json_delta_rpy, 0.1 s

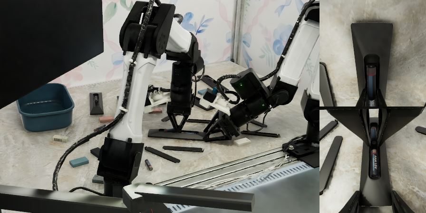R 180 -59 14, 46 64 -62, 81 -58 0, 43. L 230 13 32, 2 3 -100, 81 -58 0, 9. Camera -829 658 639, 80 -44 -40, -48 -88 1

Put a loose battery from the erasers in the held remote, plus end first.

{"right": {"grip": 0.36}, "left": {"position": {"x": 1.2, "y": 0.9, "z": 0.1}, "rotation": {"roll": 0.4, "pitch": -0.2, "yaw": -0.1}, "grip": 0.27}}
